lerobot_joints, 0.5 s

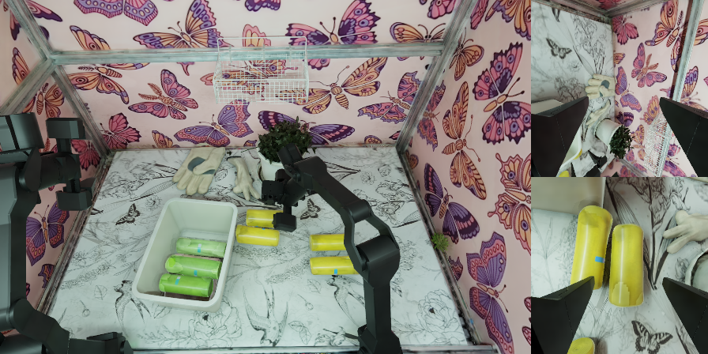R joints 22 117 96 -54 -19 -62, 398 -80 92, 12 40 -91, 99 -7 10, 80. L joints 10 80 106 -64 9 -82, 357 340 374, 78 -2 -62, 62 -3 78, 86. Camera -121 -52 883, 63 0 -77, -2 -100 -1
{"right_j1.pos": 22.4, "right_j2.pos": 116.9, "right_j3.pos": 96.4, "right_j4.pos": -53.6, "right_j5.pos": -18.8, "right_j6.pos": -62.2, "right_grip.pos": 93, "left_j1.pos": 10.0, "left_j2.pos": 80.5, "left_j3.pos": 105.7, "left_j4.pos": -64.2, "left_j5.pos": 8.9, "left_j6.pos": -82.0, "left_grip.pos": 100}

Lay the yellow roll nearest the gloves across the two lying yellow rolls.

{"right_j1.pos": 23.4, "right_j2.pos": 118.9, "right_j3.pos": 94.4, "right_j4.pos": -49.0, "right_j5.pos": -18.3, "right_j6.pos": -61.0, "right_grip.pos": 78, "left_j1.pos": 10.0, "left_j2.pos": 80.5, "left_j3.pos": 105.7, "left_j4.pos": -64.2, "left_j5.pos": 8.9, "left_j6.pos": -82.0, "left_grip.pos": 100}
